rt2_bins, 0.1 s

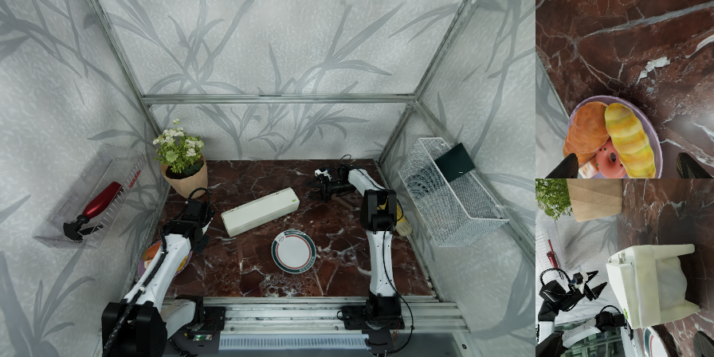R 471 -134 100, -4 97 -22, 0 -22 -97, 92. L 243 341 120, 34 34 -88, -41 -79 -46, 69. Camera -108 53 898, 63 0 -77, -1 -100 0

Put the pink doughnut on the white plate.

0 128 128 127 128 128 128 0 124 138 127 126 133 135 68
